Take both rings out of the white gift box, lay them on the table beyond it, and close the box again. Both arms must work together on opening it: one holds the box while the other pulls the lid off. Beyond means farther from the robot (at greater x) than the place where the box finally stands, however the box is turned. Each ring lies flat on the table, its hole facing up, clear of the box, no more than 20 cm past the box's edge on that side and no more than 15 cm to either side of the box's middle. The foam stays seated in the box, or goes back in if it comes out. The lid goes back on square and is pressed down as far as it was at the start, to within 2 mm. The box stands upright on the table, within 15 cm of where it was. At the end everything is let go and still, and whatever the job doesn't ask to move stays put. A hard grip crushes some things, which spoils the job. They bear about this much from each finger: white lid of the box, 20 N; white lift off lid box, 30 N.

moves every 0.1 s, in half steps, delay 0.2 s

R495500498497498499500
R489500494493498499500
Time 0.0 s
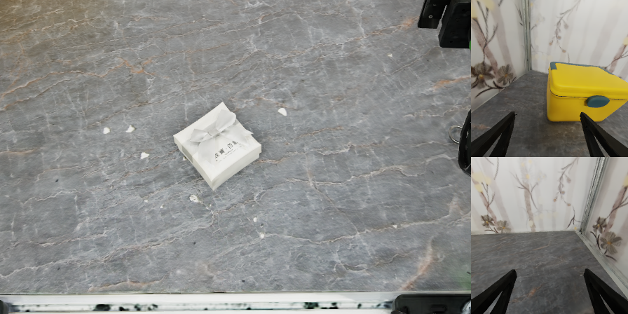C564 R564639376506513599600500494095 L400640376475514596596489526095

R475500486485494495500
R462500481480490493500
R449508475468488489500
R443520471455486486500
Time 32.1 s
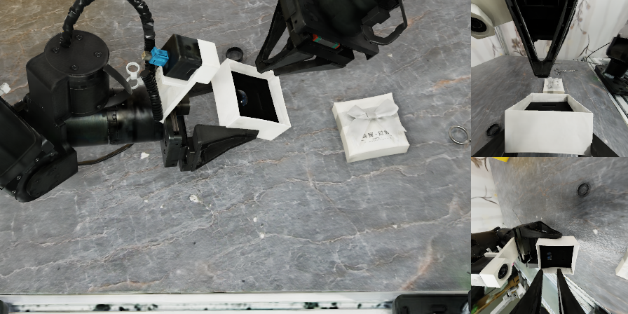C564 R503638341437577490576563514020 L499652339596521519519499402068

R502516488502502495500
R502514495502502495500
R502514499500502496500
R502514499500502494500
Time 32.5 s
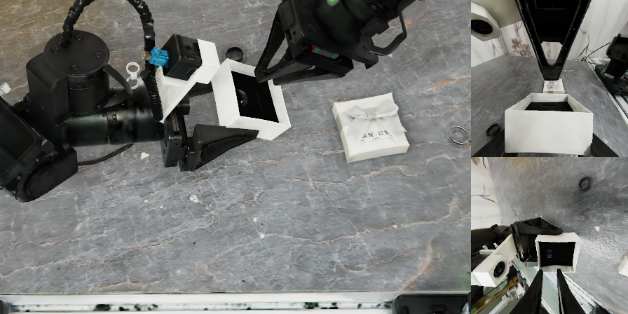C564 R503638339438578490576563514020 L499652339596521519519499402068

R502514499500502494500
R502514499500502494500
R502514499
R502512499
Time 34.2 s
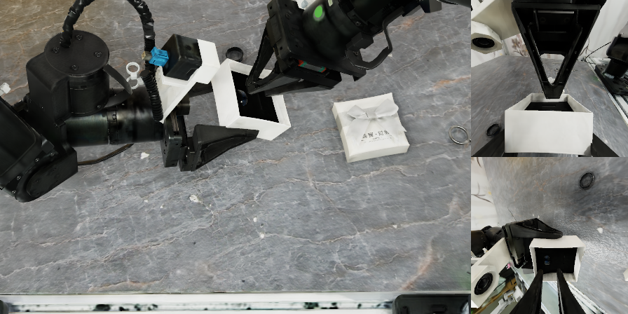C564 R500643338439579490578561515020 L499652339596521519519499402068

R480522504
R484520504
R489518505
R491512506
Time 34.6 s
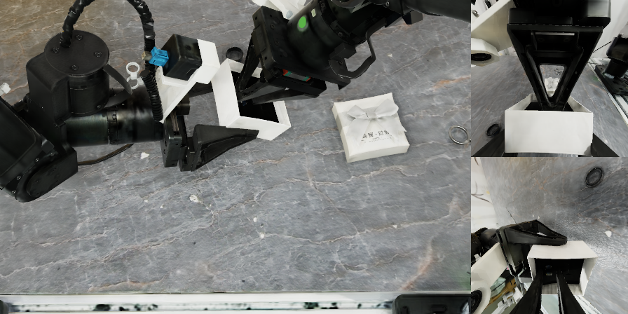C564 R497646338439579490577561515020 L499652339596521519519499402068

R495506504
R494506502501500502495
R496506502501498502495
R496504502501498502491
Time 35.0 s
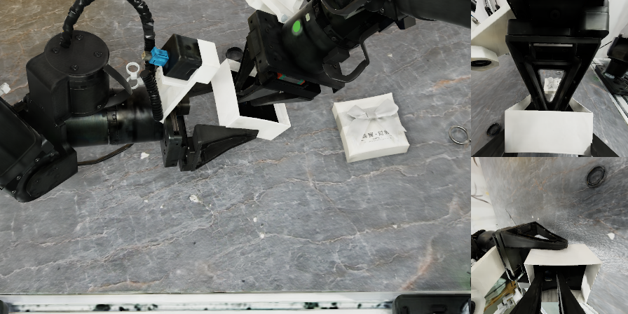C564 R496647338439579491578562514019 L499653339596522519520499402068

R494502500500498500492
R496502500500498500494
R496502502500498500495
R499496503498500501495 L503496501
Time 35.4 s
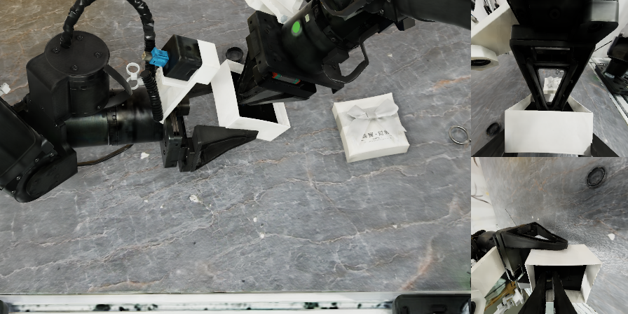C564 R496647338439579491578562514009 L499653339596522519520499402068

R503492501498500501495
R508482503500500500495 L503496501
R515474505500498500506 L503496501
R526460505 L503496501
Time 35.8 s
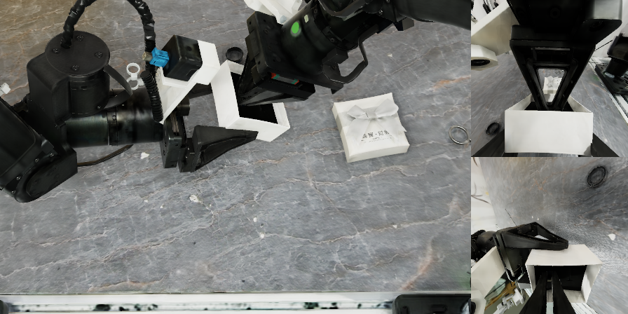C564 R496648338439579491578561514007 L499653339596522519520499402068

R535448505
R536446505
R536446503
R526458496
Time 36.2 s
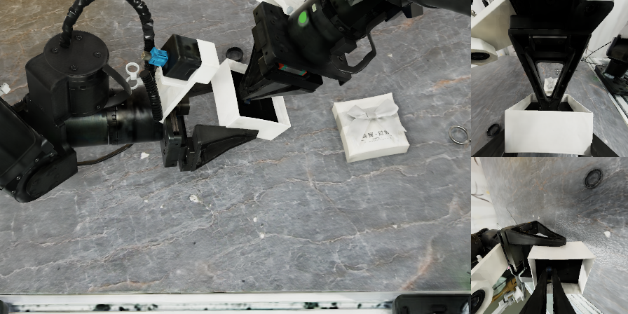C564 R498644339439579489578562514008 L499652339596521519519499402068

R515468494
R509474494
R506476498
R504474500504500505500
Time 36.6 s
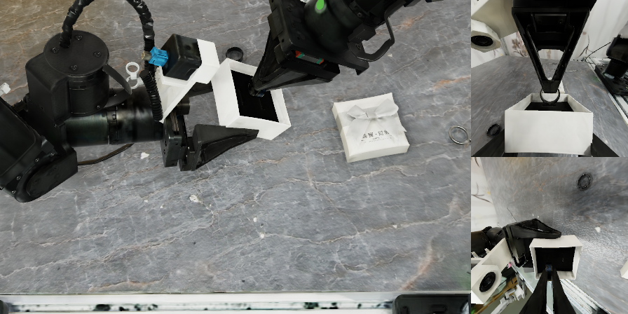C564 R501642339440580489578561514008 L499652339596521519519500402068

R503474503504500505500
R502476504504500505500
R501484502
R499494498
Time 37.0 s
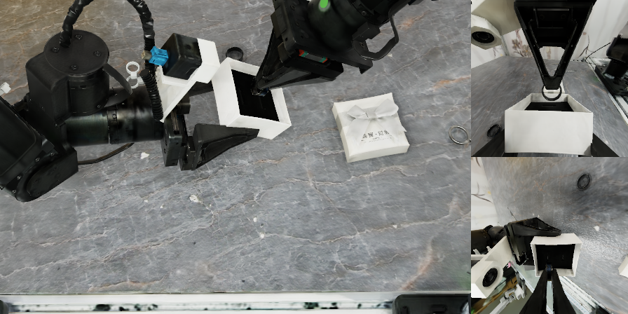C564 R502640339440579490578561514008 L499652339596521519519500402068

hold
hold
hold
hold
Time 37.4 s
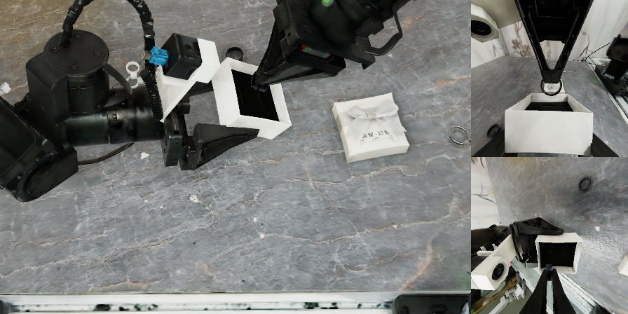C564 R502638339439579490577562515008 L499652339596521519519500402068

hold
R500500515
R498500533
R497500562
R496508580
R498516574
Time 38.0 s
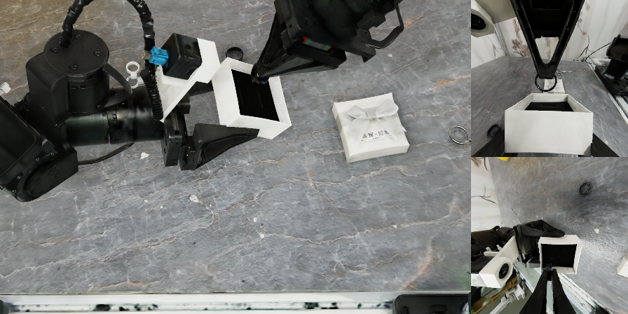C564 R502637342438578491577562516008 L499652339596521519519500402068

R499532567494498502500
R502546564493496505500
R504550552492496507500
R505564543492496512500
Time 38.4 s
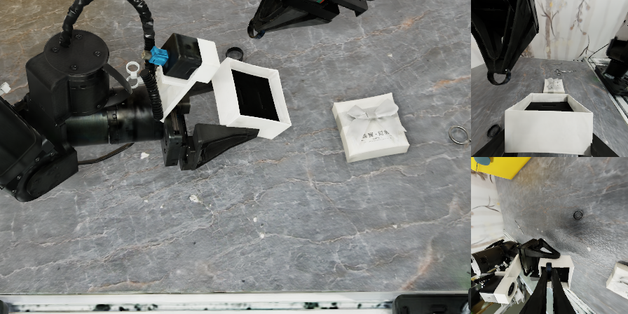C564 R501637355437577493576563516008 L499652339596521519519500402068

R505574535493496516500
R503582533493496520500
R504596531493496520500
R504604526492496523500
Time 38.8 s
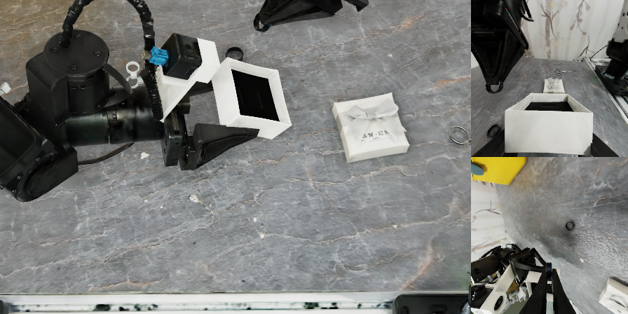C564 R503645363433574490572568513008 L499652339596521519519500402068

R503596523494496522500
R501592519495496519500
R499588513496496517500
R497578503496496512500
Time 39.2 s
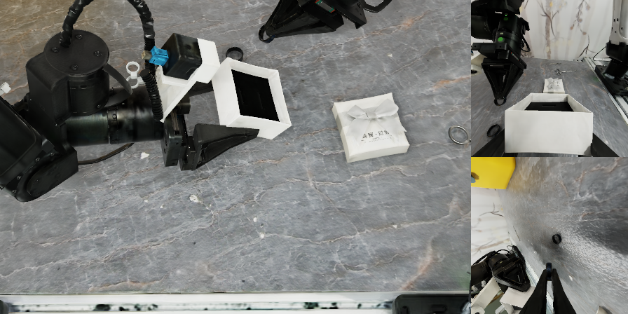C564 R505659368427567487566575511008 L499652339596521519519500402068

R497568497497498508500
R497550493
R499540492
R499534492496498502514
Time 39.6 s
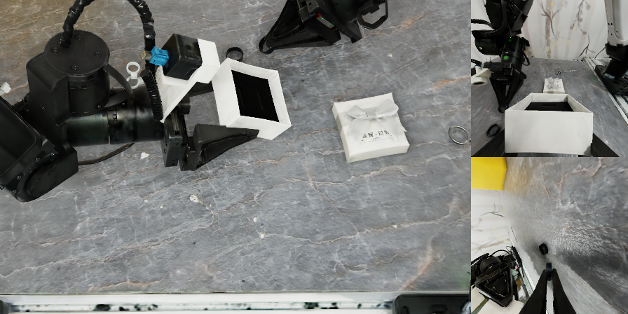C564 R505668370423563487562578512008 L499652339596521519519499402068

R501532487494500500500
R506530487491500499507
R511526485491500499500
R521516489491500499500
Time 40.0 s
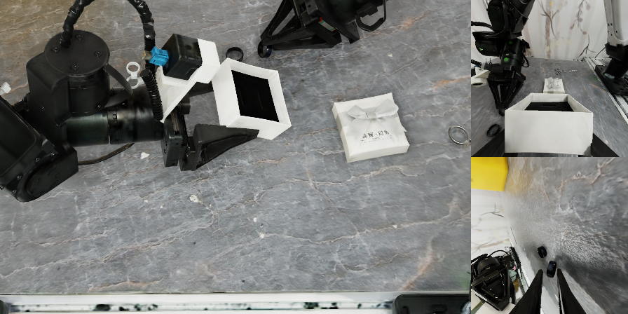C564 R505669371423562488561578514020 L499652339596521519519499402068

R530508490489500500500
R540486488488498498500
R544464491490498497500
R542452481494498490509
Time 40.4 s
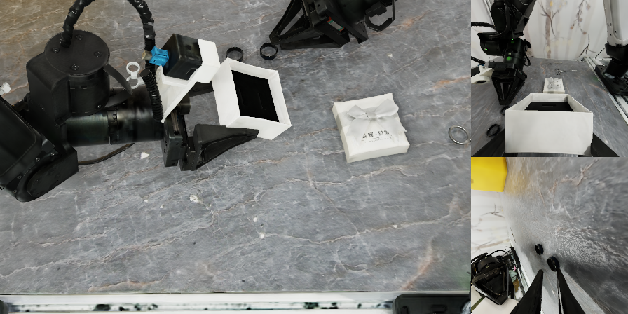C564 R508668372423562488561578513019 L499652339596521519519499402068

R541448468496498480509
R535458453499496466517
R534476445501496454512
R534500434500498446518
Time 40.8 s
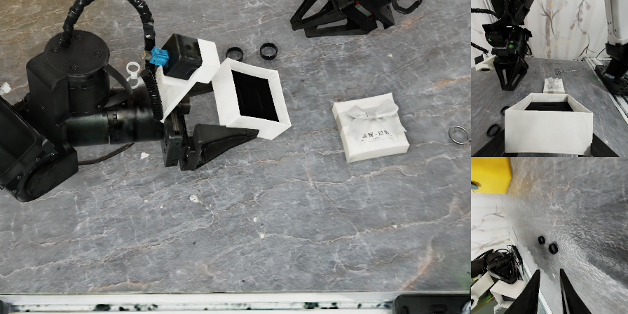C564 R515661372425565490564576513030 L499652339596521519519499402068

R534516430496500441512
R538518433497502439517
R541516440500504437511
R546514443502506436518
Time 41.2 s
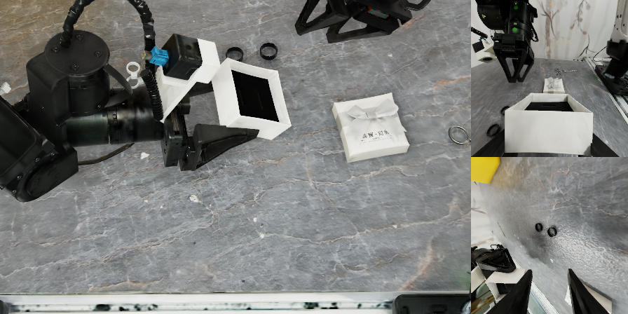C564 R518656365440580492578560518052 L499652339596521519519499402068

R546512443502506436512
R549512446502508436518
R551512445502508436512
R555512443503508438516
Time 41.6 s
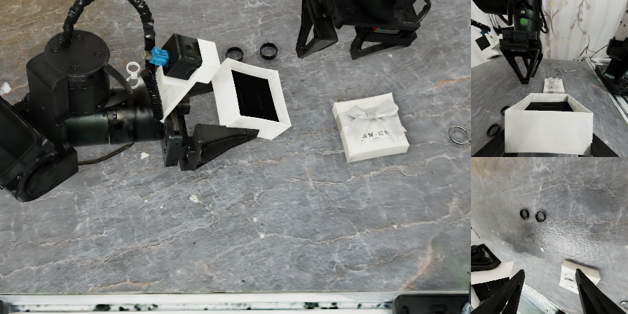C564 R522655357463593496591537521074 L499652339596521519519499402068

R557512444503508443510
R550512458502508456505
R548514465502508467500
R546516470501508476500
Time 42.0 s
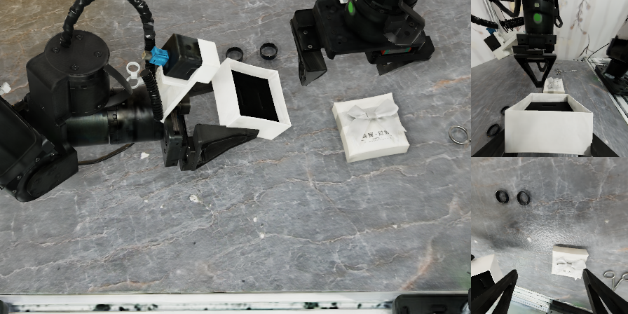C564 R526655349486599499597514521092 L499652339596521519519499402068

R542518470499506481500
R533514476500504483500
R529512482500504485500
R524512486501504487500
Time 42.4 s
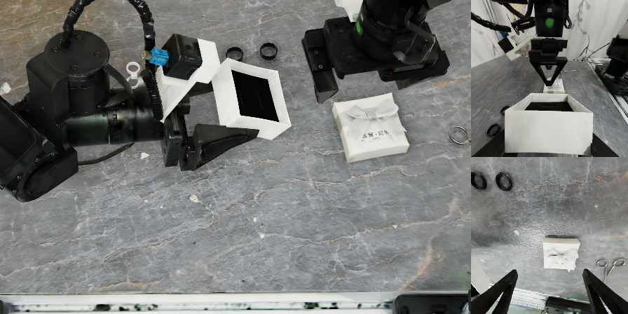C564 R530656345494600499598506520092 L499652339596521519519499402068

R524512486500504489500
R524512486501502491500
R526512485501502491500
R523512487501502491500
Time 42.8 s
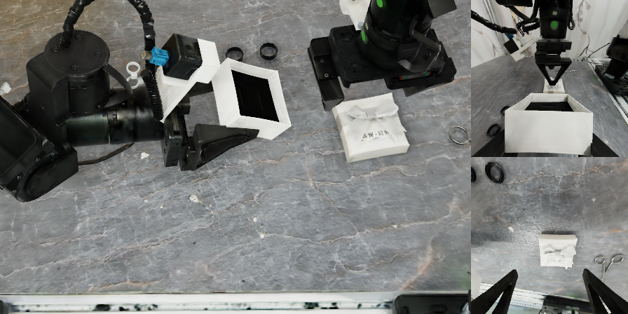C564 R532657343496600499598505519092 L499652339596521519519499402068

R519510492501502491500
R516510498501502491500
R516510498501502491500
R516510498501502491500
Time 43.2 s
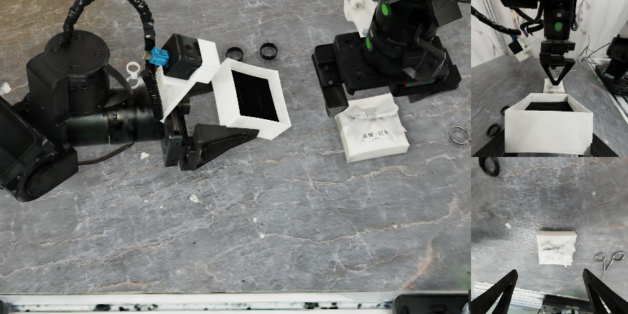C564 R533657342496600499598505519092 L499652339596521519519499402068

R516510498501502491500
R514508497501502491500
R508504499
R504502500
hold
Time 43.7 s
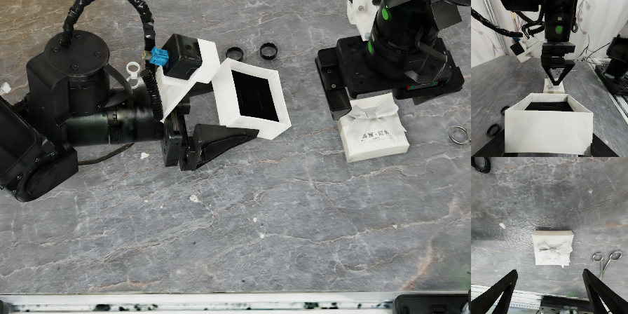C564 R534658341499600499598501519092 L499652339596521519519499402068

hold
hold
hold
R499506498
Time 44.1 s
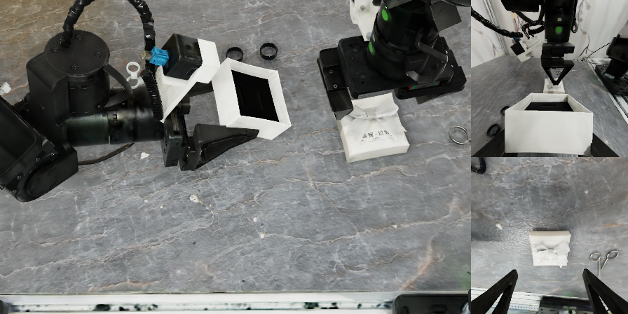C564 R535658342500600500598500518092 L499652339596521519519499402068

R500514500
R500528500
R499540503
R498552505
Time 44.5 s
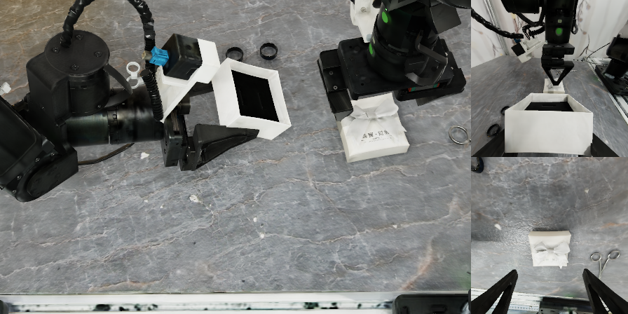C564 R535659341500600500598500518092 L499652339596521519519499402068

R496560506
R497558508
R495550509
R496538510502500504495
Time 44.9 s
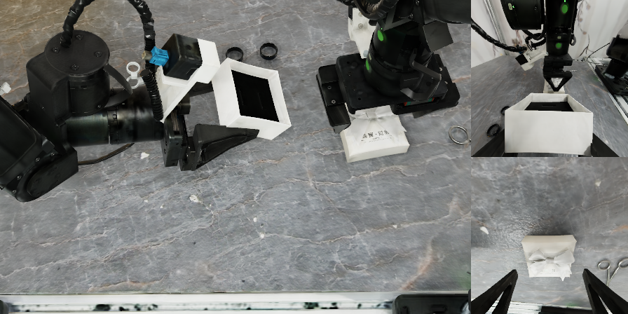C564 R535666341501600499598500518092 L499652339596521519519499402068

R495528509501498502495
R496518506501498502495
R495514504
R497512499498498501495
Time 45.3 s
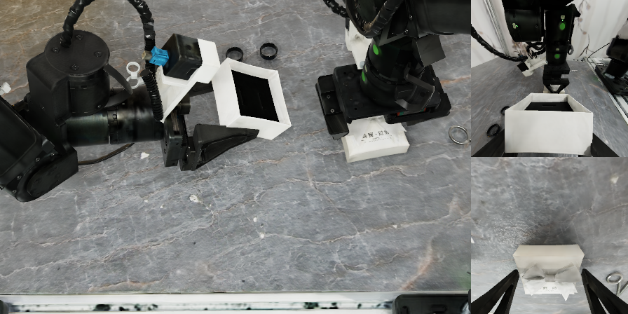C564 R535671342500600500598500518087 L499652339596521519519499402068

R498512496496498502494
R498512496496498500494
R498512496496498500494
R498510496496498500494
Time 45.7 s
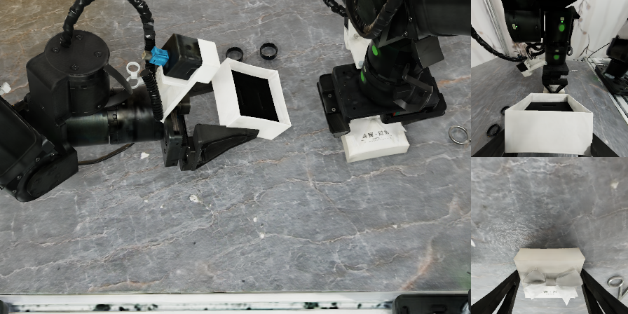C564 R535672342500600502598500518081 L499652339596521519519499402068

R499504498498500501494
R497496499499500503494
R498490501499500503494
R497466499
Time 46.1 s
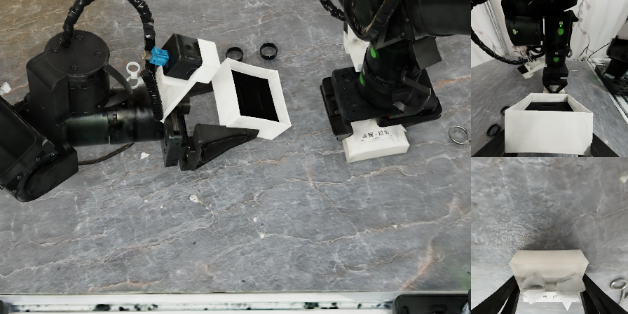C564 R535673342500600500598500518073 L499652339596521519519499402068

R496442500
R485410500503500512500
R472386501506502521507
R457376494507502534500
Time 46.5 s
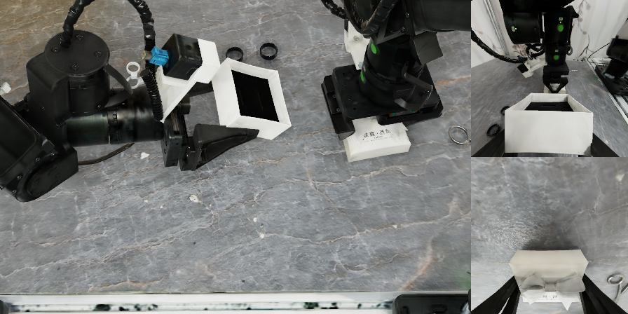C564 R535670342500600499598500518072 L499652339596521519519499402068

R446378485507504543500
R431388478503506550500
R419396477502506553500
R406406480505506554500
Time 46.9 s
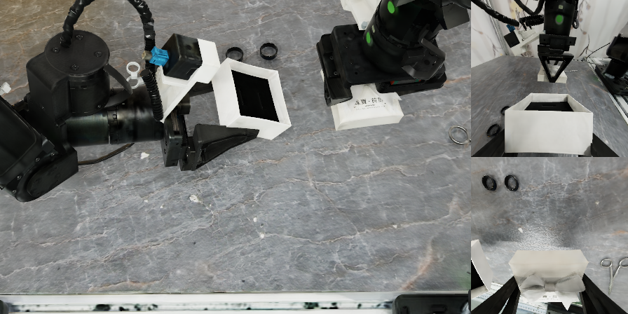C564 R529653343484599506597514518072 L499652339596521519519499402068

R396414482505506554500
R405434485505504543500
R422452495505504535500
R441466503506506526500
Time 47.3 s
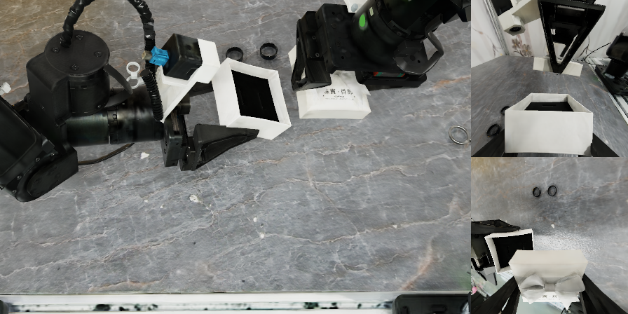C564 R517642339463593507592536516072 L499652339596521519519499402068

R453472506506506519500
R463478504506504515500
R468486502506502510500
R472492501506502509500
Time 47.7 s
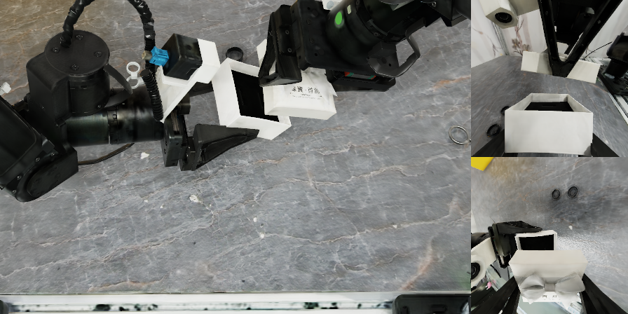C564 R509640338455589508589544514072 L499652339596521519519499402068

R474496500506500509500
R479496502505502507500
R483496505505502507500
R485492506505500507500
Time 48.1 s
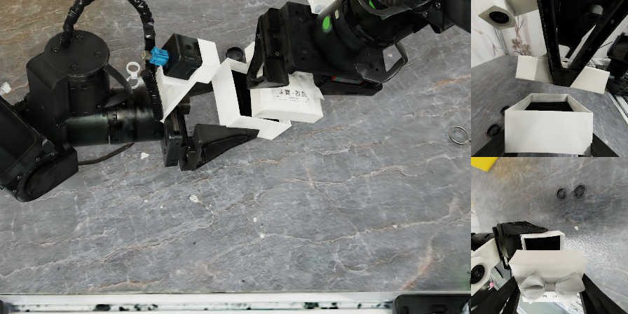C564 R506640338453588508588545514072 L499652339596521519519499402068

R487492505504500505500
R489492505504500505500
R491492504
R491492504
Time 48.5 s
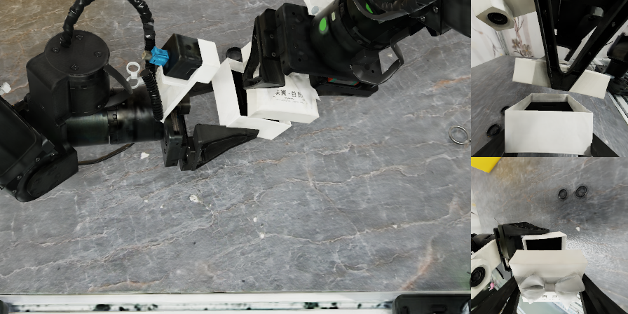C564 R506640338452588509588546514072 L499652339596521519519499402068

R491492504
R492494501
R494494500
R496496500
R497496499
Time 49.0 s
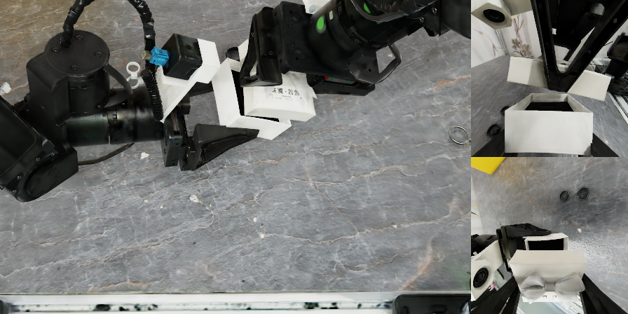C564 R505640338452587510587547514072 L499652339596521519519499402068

R499496498
R499496498
R499496498
R500496500
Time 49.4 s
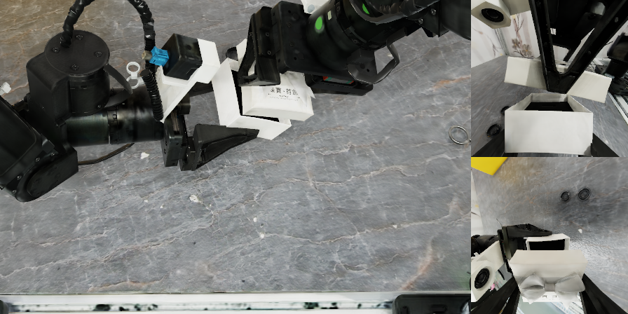C564 R504640338451587510587547515072 L499652339596521519519499402068

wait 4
R497504499
R495508498
R488514496501500497500
R483518496
R485520500
R491524504
R497522510500502496500
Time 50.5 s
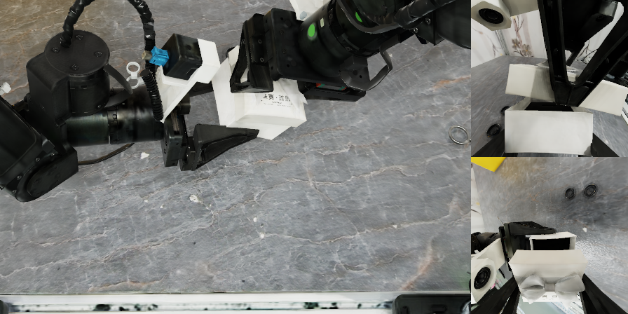C564 R502641337450586509586548516072 L499652339596521519519499402068

R501520513500502494500
R506520519501502493500
R507520523
R509520529503500497500
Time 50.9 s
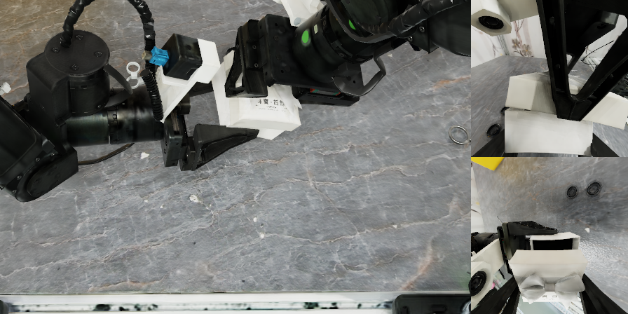C564 R501642336450586509586548516072 L499652339596521519519499402068

R511520532503496497500
R507520527497492503500
R500520517489488509500
R494516511484484515500
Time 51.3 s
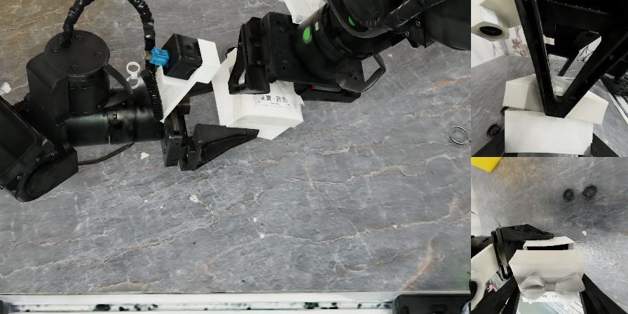C564 R502644339451586509586548516072 L499652339596521519520499402068

R493516509481482516500
R491514506481482516500
R493512503482482514500
R490510497487488512500 L501498497
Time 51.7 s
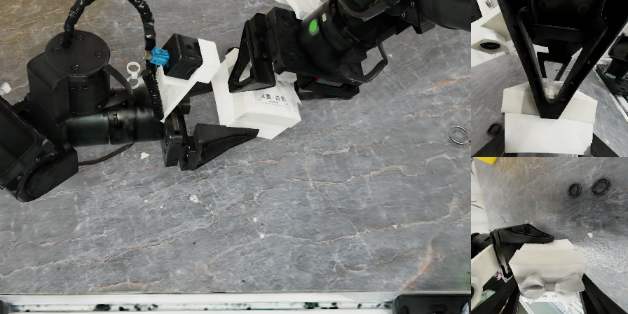C564 R501646340443582499581556516072 L499653340596522520520499402068

R489506494490492508500 L501498497
R489506494493496505500 L501496497
R488510492494496502500
R487512494494498502500
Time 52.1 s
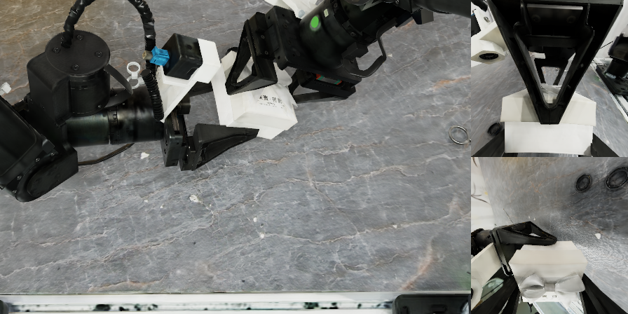C564 R500647339440579491578561516072 L499653340596522520520499402068

R486514493
R486514493
R487512494
R488510498
